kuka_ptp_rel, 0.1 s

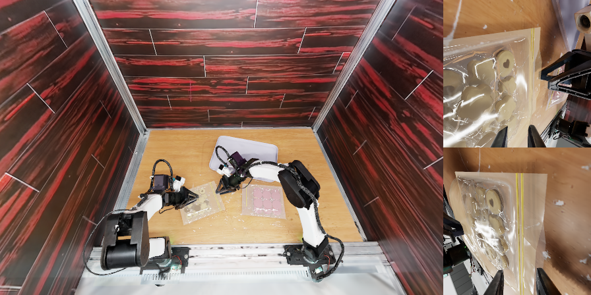R joints 38 123 81 -28 -46 27, 274 71 36, -28 71 -65, 20 -62 -76, 27. L joints 3 76 27 -18 50 -26, 236 188 57, 27 -76 -59, 18 -57 80, 16. Camera -120 70 885, 62 -1 -78, -2 -100 0

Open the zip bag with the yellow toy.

R: PTP_REL {A1 -0.03, A2 0.05, A3 0.10, A4 -0.11, A5 0.00, A6 -0.06}
R: GRIP(26.6)
L: PTP_REL {A1 -0.15, A2 0.06, A3 0.03, A4 0.12, A5 -0.09, A6 -0.01}
L: GRIP(15.9)
